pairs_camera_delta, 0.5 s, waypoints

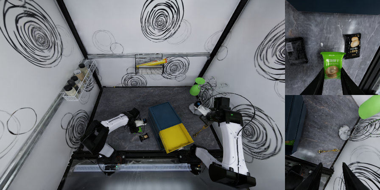R 429 150 693, 12 22 97, 76 -65 5, 49. L -54 299 853, 26 64 72, 32 65 -69, 38. Camera 893, 0 -65 -76

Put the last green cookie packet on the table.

R: position x=+0 y=+0 z=+0 grip=+1 | L: position x=+0 y=-15 z=+3 rotation rx=+4.5 ry=-0.8 rz=-0.2 grip=-2
